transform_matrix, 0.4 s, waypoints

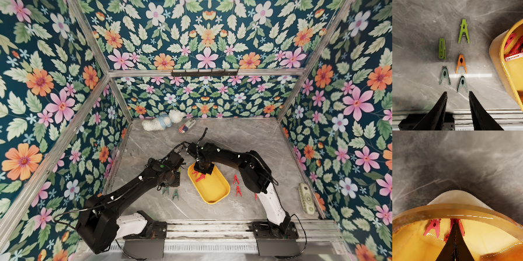R 288 20 30, 4 -1 -100, -39 -92 -1, 0. L 203 190 103, 20 -1 -98, -2 -100 0, 37. Camera -109 54 904, 63 1 -77, 0 -100 -1
right matrix: 0.919 -0.394 0.036 0.288 -0.394 -0.919 -0.007 0.020 0.036 -0.008 -0.999 0.030; gripper: 0.000
left matrix: 0.981 -0.020 0.195 0.203 -0.019 -1.000 -0.007 0.190 0.195 0.003 -0.981 0.103; gripper: 0.037

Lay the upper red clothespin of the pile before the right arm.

right matrix: 0.918 -0.397 0.026 0.284 -0.396 -0.918 -0.023 0.010 0.033 0.011 -0.999 0.026
left gripper: 0.038
